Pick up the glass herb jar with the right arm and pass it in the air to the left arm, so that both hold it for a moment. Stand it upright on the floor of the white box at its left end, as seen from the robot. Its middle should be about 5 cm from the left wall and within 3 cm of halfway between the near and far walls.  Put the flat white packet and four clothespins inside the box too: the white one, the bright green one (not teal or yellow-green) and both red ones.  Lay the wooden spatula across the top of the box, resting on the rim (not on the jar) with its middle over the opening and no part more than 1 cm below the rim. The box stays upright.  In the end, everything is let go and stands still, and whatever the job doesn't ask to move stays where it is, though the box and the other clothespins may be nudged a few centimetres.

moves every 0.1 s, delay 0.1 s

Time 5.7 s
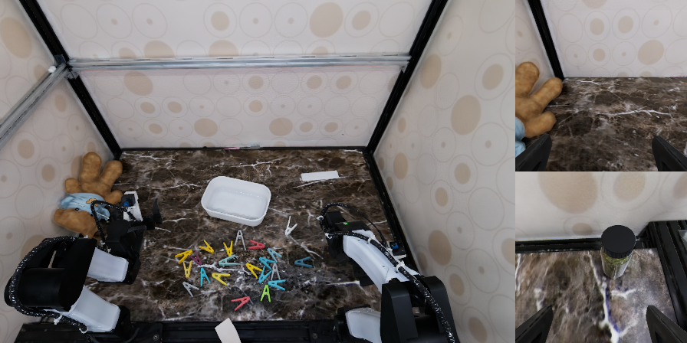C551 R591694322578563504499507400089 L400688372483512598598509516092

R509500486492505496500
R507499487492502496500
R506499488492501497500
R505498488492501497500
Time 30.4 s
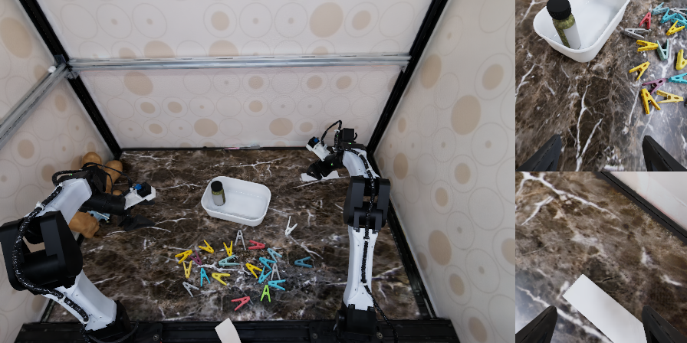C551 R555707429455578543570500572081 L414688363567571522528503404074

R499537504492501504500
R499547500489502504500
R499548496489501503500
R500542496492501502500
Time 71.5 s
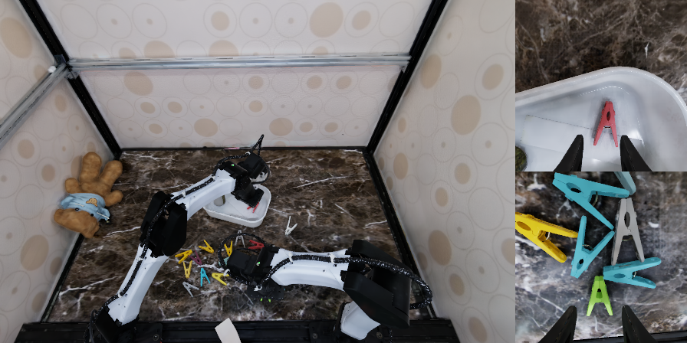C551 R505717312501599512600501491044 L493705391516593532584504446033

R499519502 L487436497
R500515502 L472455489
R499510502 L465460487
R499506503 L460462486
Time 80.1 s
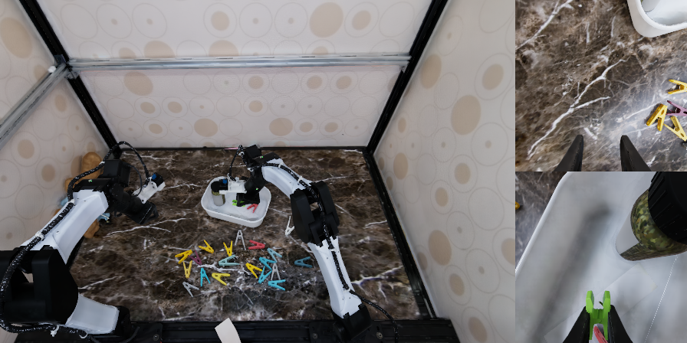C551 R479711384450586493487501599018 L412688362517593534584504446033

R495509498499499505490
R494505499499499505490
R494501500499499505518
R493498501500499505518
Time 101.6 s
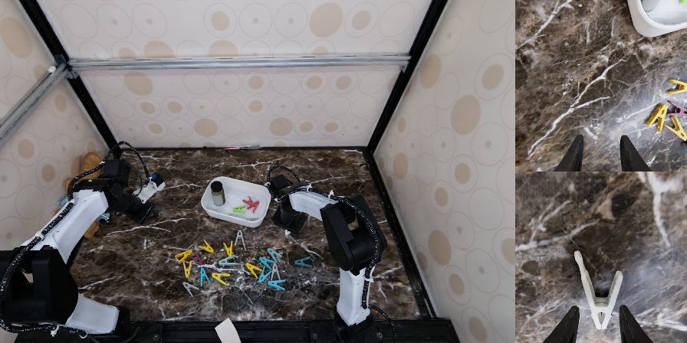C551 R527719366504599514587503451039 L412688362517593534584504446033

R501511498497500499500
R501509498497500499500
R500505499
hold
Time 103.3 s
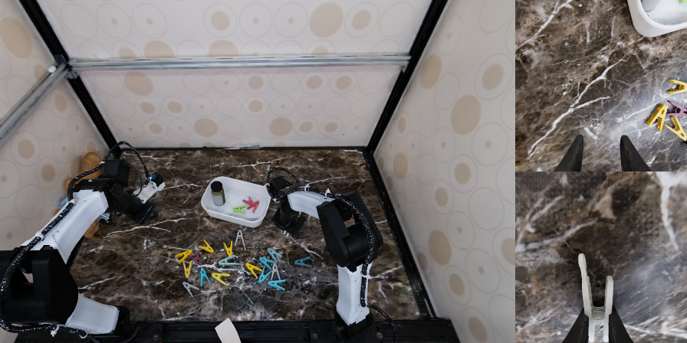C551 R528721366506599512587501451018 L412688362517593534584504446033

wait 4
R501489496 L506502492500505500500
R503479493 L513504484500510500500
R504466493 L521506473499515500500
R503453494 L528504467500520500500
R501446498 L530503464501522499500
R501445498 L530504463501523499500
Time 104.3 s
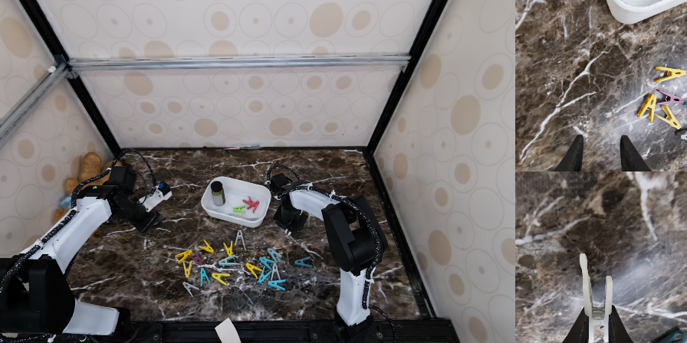C551 R528712365505599512587501451018 L419691354521593530574505433033

R500448496500499500490 L529506462500523498505
R499450494499498499490 L530506463500523498505
R490455499499494499490 L530507463499523498500
R483459503499490499490 L530506462499523499500
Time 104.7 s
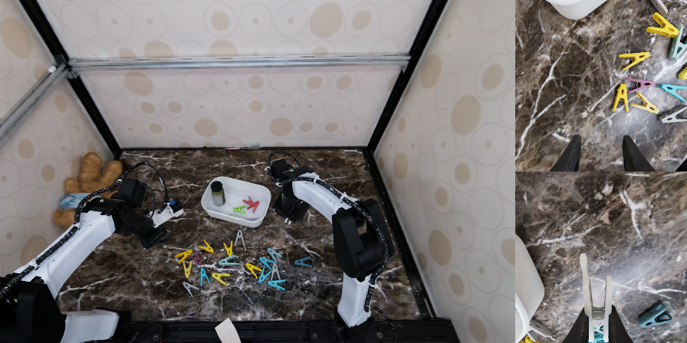C551 R527698367505599514587503451018 L429693343527593524557505418037

R472471507499484499490 L529506462499523499500
R467486508497481497490 L529506462499523499500
R465502507496479496490 L528507462499522499500
R464507508496478496490 L528507462499522499500
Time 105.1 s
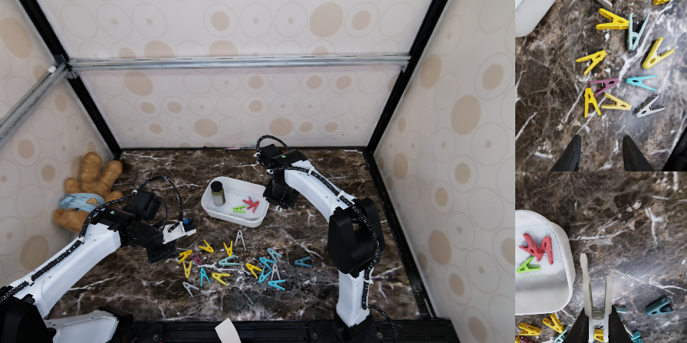C551 R516691373502599517593504465018 L439694333531594517536505407037

R464507509498478497490 L527508462499521498500
R463506511500478498490 L527507463499521498500
R462507511500478499490 L527507463499521499506
R461509511500478499490 L529506465499521498506
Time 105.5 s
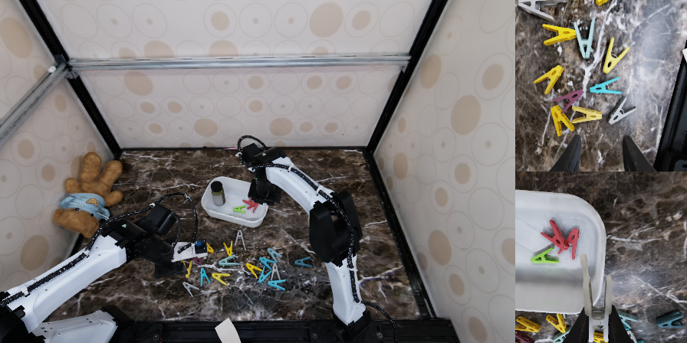C551 R505693376501599517598502481018 L447697322533594509516504401039

R460510512500477499490 L529506465499520498500
R460512511500477499490 L528507466499519498500
R461513512500476499490 L528508465499519499500
R461514512500475499490 L528509466499518499500
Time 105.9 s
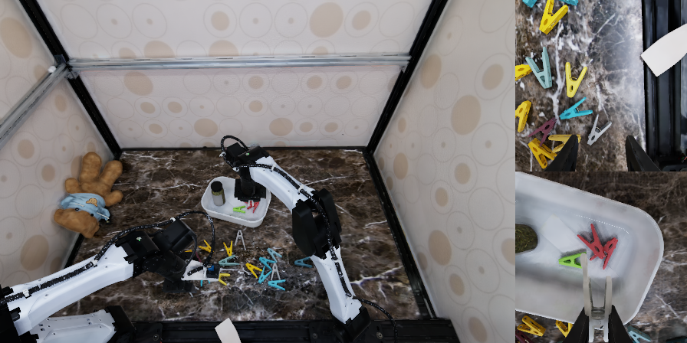C551 R490697383497598519600503504018 L458698310535594500487505401043

R470522510500476499490 L528509466499517500500
R478530506499478498490 L527509467499517500500
R489531500499483498490 L527509468499517500500
R493530499500488500490 L528507470500516499500
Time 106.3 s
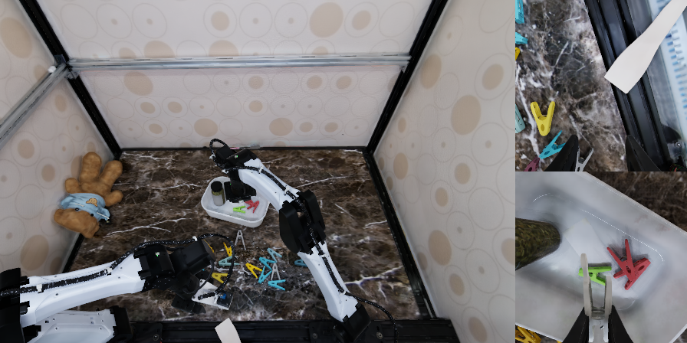C551 R483705385495598517597501523018 L467702297532594490464502407043

R496526497500492501490 L531504470500517498505
R495519497501495502490 L533502470501517497505
R492503502503496504518 L534501470501518496500
R492494504504496504518 L533502469500518497500
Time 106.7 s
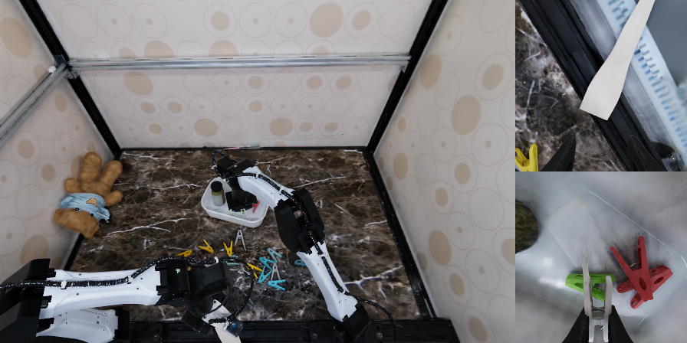C551 R484716383497599513596499527019 L475705286528595484446502416047

R492489504504497504516 L532502470500518497500
R494489502503497503500 L529502472500517497500
R495489500502497502500 L523501478500514497500
R495489499502497502500 L519500482499512497500
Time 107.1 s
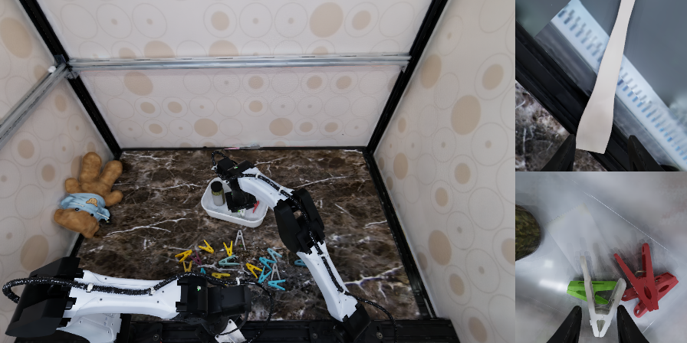C551 R483716384496599515596500527035 L484707277525595480432502427047

R496489499502498502500 L517500484499511497500
R496490499502498502500 L515500484499511497500
R497492500 L513500485499510498500
R498495501 L510499489498507498500
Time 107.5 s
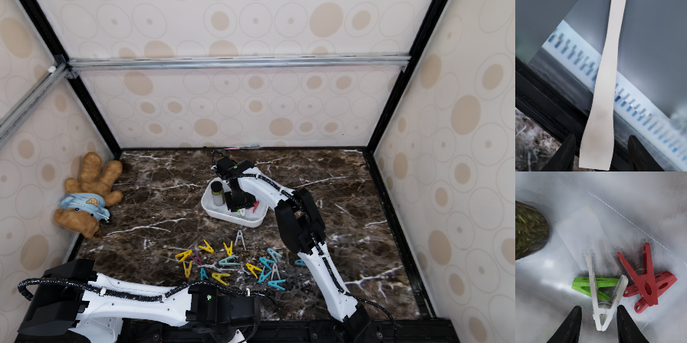C551 R482714384494598516596501529035 L487707273524595478426503433047

L509498491498506498505
R500503499 L509499490498505499505
R500503500 L510499488498506499500
R501503500 L509500488498506499500
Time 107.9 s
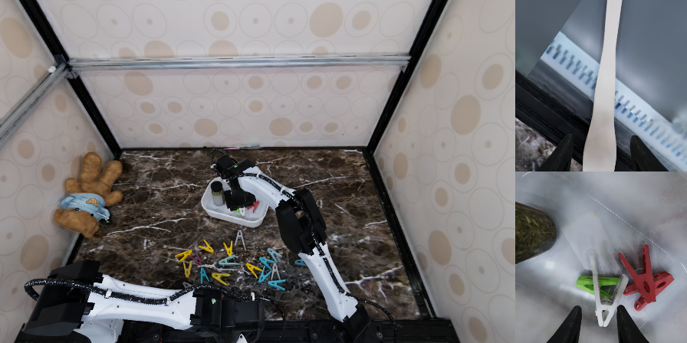C551 R482712384493598517595501530035 L489707271523595478423504437052

R501503500 L508500489498506499500
R501503500 L506499491498505499500
R500502500 L506498493498504499500
R500502500 L504498494498503499500
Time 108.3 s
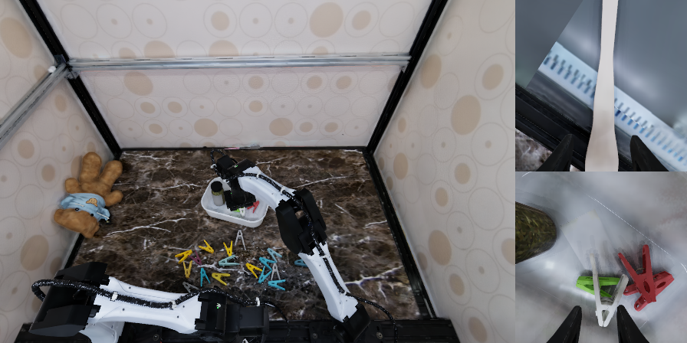C551 R482712384493598517595501530035 L491708269523595477420504440052

R500502500 L503499495497502499500
R500502500 L502499495497502500500
R500502500 L503499495498502500500
R500502500 L503499496
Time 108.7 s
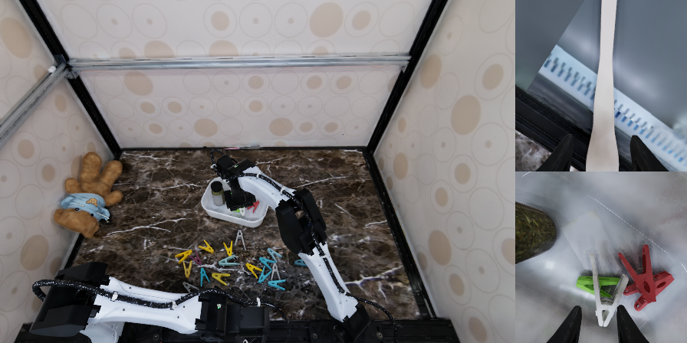C551 R482712384493598517595501530035 L491708269523594476420504440052

R500502499 L501499497
R500502500
R501502500
R500502500
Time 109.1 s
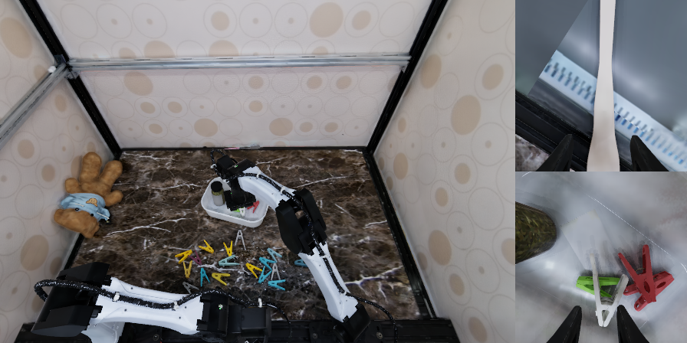C551 R482712384493598517595501530035 L492707268523594475419504441052

R500502500
R500502500
R500502500
R500502500
R501502499
R500502499
R501502499
R501502499
R500502500
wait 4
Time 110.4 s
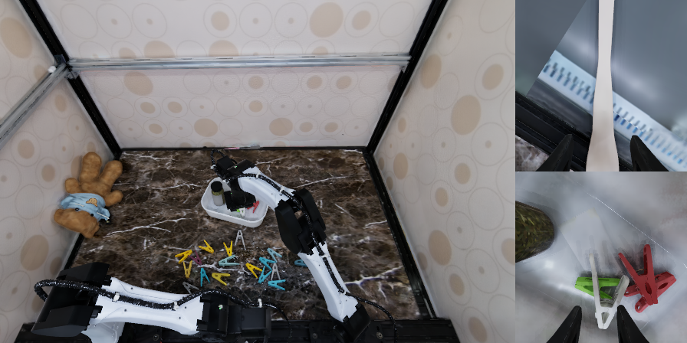C551 R482713384494598517595501530035 L492707268522594475419503441052

hold
R502487497 L503508499
R505477494 L506516498500501500500
R503462496 L505524497
R501447499 L503529498
R505440502504500503500 L500526499
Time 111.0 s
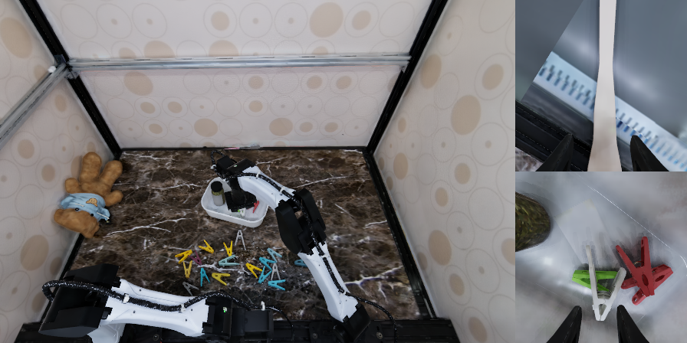C551 R483710383495599515595500530035 L493712267521594474419503442052

R515447499503500502500 L500523500
R532464491 L500519500
R540468491 L499518500
R547471491503500500500 L499513500
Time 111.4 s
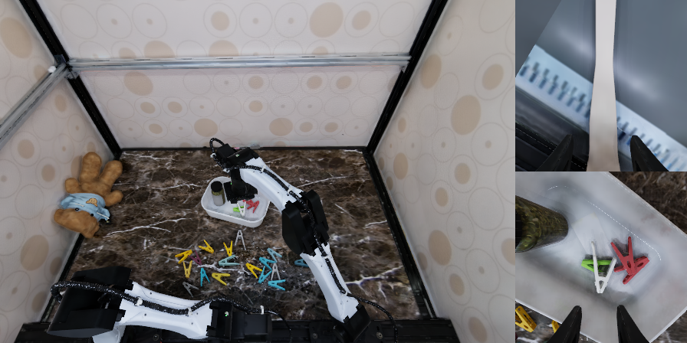C551 R485699383494598516595501530035 L492718267521594474418503442052

R549474493504500501500 L500509500
R545478493506499502500 L500506500
R542481496507499503500 L499505500
R542484496507498504500 L498506500
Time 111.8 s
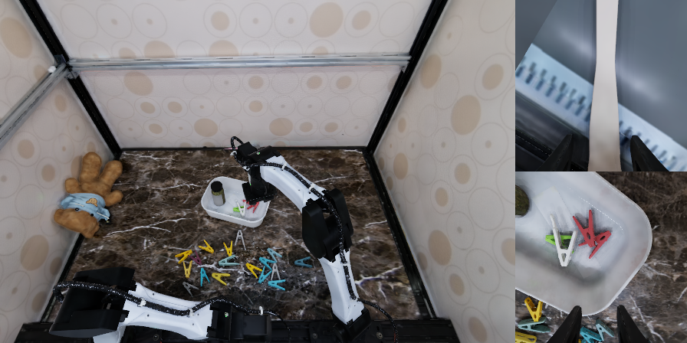C551 R503695378496599515596499528035 L493719267523594474419504442052

R541485496507498504500 L497506500
R541485496508498503500 L497505500
R540485495508498503500 L498503500
R541485494507498503500 L498502500
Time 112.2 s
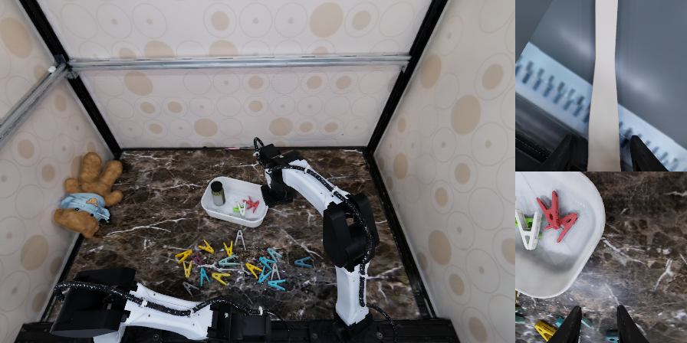C551 R517694374496599517596499528035 L492720267522594474419504442052

R541486494507498503500 L498502500
R542487494507497503500 L498502500
R541488492506497502500 L498502500
R540489491506496502500 L498502500500500500494
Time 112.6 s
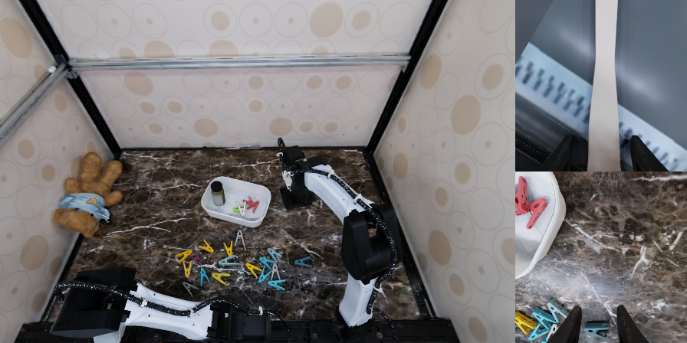C551 R532692371495598519596500527035 L492720267523594474418504442052

R536490492506496502500 L498502500500500500494
R527491493505496502500 L498502501501500500488
R521491495505496502500 L498502501501500500488
R517492496505497502500 L498502502501500501488
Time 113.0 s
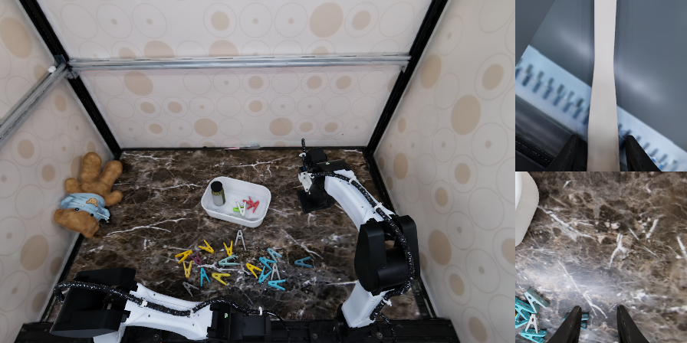C551 R542691369494598520596500527035 L492720266523594473418504442040

R517493495505497501500 L498502503502500501488
R516493495505498501500 L497502503502500501488
R512493496504498501500 L497502503502500501488
R509493497504498502500 L497502503502500501494
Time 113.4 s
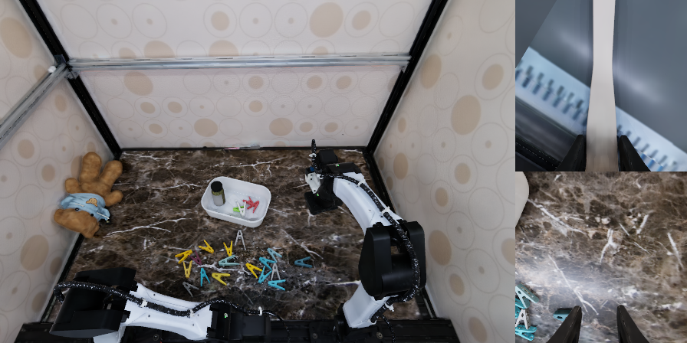C551 R547690368494598521596500528035 L492720266523593473418504442031

R509493497504498502500 L497502503502500501494
R509493496504499501500 L497502503502500501494
R510493496504499501500 L497502503502500501504
R508494496504499501500 L497502503
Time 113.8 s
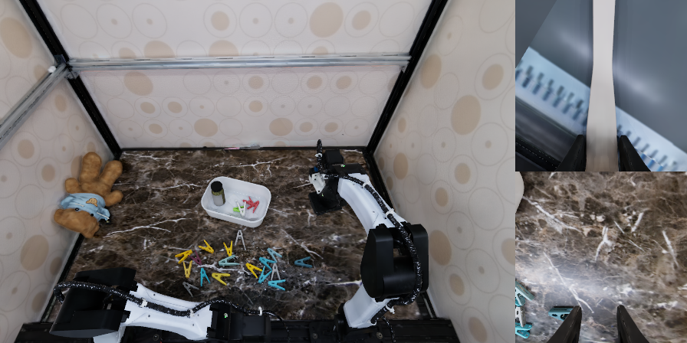C551 R550690367493597521596501529035 L492720266523593473418504442031

R506494497504499501500 L497502503
R503495497504499501500 L497502503
R501494498504499501500 L497502502
R501494498504499501500 L497502502
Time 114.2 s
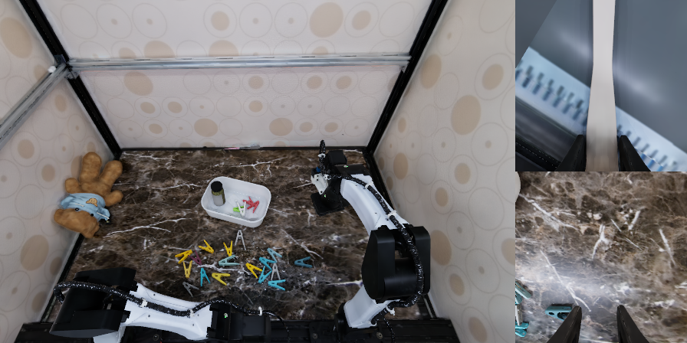C551 R551690367493597521596500529035 L492720266523593473418504442031

R502494499504499501500 L497502502
R501494499504499501500 L497502502
R501494500503500501500 L497502502
R501496501 L497502502
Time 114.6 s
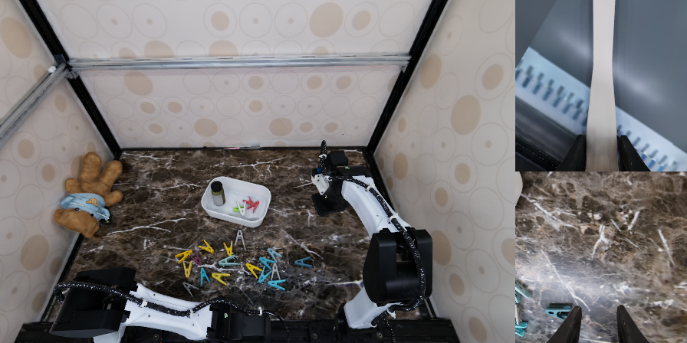C551 R551689366492597524595500530035 L492720266523593473418504442031

R500500501 L497502502
L497502502
L497502502
L497502502
